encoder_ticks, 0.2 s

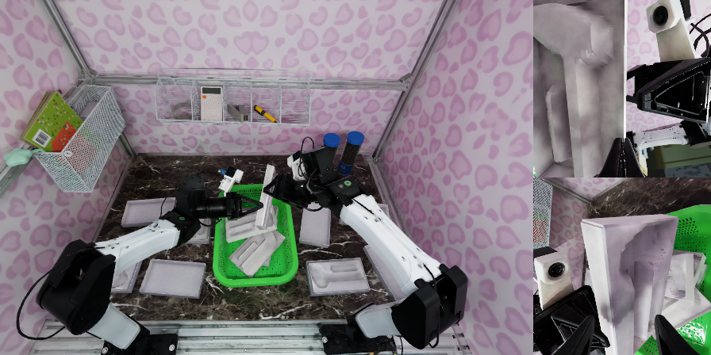R joints 23 80 78 -41 -25 41, 327 -80 284, 43 64 -63, 7 -72 -69, 53. L joints -31 92 55 30 55 -59, 297 -36 269, 7 -99 -7, -41 -9 91, 2. Camera -109 -32 876, 64 -4 -77, -5 -100 1
2312,2963,2933,1582,1762,2514,53,1697,3100,2669,2394,2669,1376,2

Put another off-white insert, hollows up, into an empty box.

2318,2963,2902,1645,1749,2513,54,1697,3100,2669,2393,2669,1376,0
